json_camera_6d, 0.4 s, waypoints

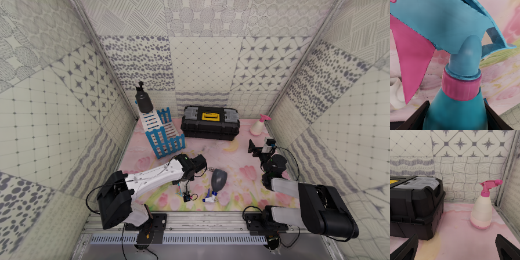R 383 70 750, 0 -76 65, 100 0 0, 94. L -77 263 694, -21 44 87, -95 9 -28, 62. Camera 801, 0 -64 -77
{"right": {"position": [0.383, 0.070, 0.750], "rotation": [0.004, -0.651, -0.759, 1.000, 0.002, 0.003], "gripper": 0.094}, "left": {"position": [-0.077, 0.263, 0.694], "rotation": [0.206, 0.892, -0.403, -0.955, 0.093, -0.283], "gripper": 0.062}}

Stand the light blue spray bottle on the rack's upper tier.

{"right": {"position": [0.383, 0.070, 0.750], "rotation": [0.004, -0.651, -0.759, 1.000, 0.002, 0.004], "gripper": 0.094}, "left": {"position": [-0.076, 0.254, 0.684], "rotation": [0.214, 0.898, -0.385, -0.958, 0.115, -0.264], "gripper": 0.056}}
